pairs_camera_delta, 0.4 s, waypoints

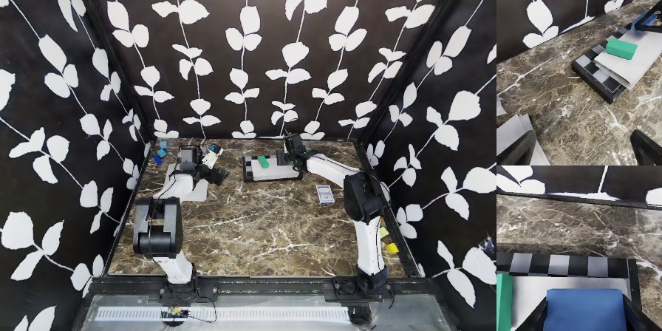R 173 -44 1041, -12 -11 99, 99 -9 11, 63. L -125 10 937, 50 -13 86, 78 50 -38, 92. Camera 885, 2 -62 -79

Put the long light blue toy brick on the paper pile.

R: position x=+3 y=+1 z=+1 rotation rx=+0.2 ry=+1.6 rz=+0.0 grip=-14 | L: position x=+0 y=+0 z=+0 grip=+1
